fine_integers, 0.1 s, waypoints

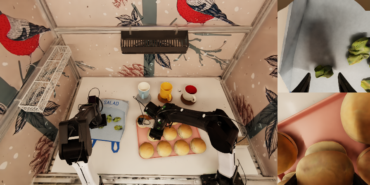R 273 -12 50, -1 15 -99, 92 -39 -7, 70. L 368 315 25, 11 0 -99, 14 -99 1, 49. Camera -74 108 897, 61 -5 -79, -10 -99 -1
27301,-1176,5006,-25171,-16477,-1163,6961,36832,31489,2471,31235,2252,1776,4871

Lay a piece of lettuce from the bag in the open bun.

28118,-367,8018,-22487,-15423,-4765,6786,36849,31577,1590,31282,2309,1673,2844
